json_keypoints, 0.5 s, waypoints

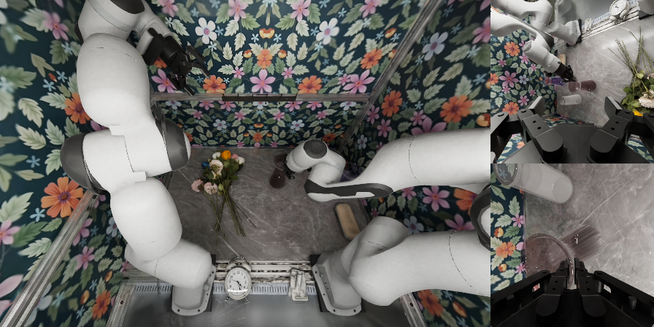R 411 -117 217, 41 7 -91, -90 -10 -42, 6. L 492 240 604, -31 -64 -70, 0 74 -68, 85. Camera -91 84 916, 61 0 -79, 0 -100 0
{"right": {"points": [361.4, -124.7, 326.1, 423.1, -115.3, 222.7, 399.3, -117.9, 211.6]}, "left": {"points": [528.5, 317.6, 688.2, 491.8, 279.0, 568.6, 491.5, 201.8, 639.6]}}

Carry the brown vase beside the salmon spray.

{"right": {"points": [437.3, -73.9, 343.4, 496.9, -65.5, 239.1, 478.9, -67.6, 230.6]}, "left": {"points": [528.3, 317.8, 688.2, 491.7, 279.0, 568.6, 491.4, 201.8, 639.8]}}
